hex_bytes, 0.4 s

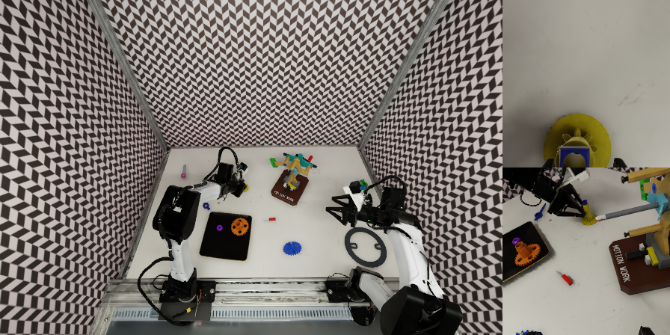R 283 670 362, -79 35 50, 59 20 78, 56. L -62 836 561, 43 74 52, 79 -3 -61, 35. Camera 881, -1 78 63, 100 2 0

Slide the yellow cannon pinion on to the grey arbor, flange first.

80080080080080080062B8088038078008008009DC
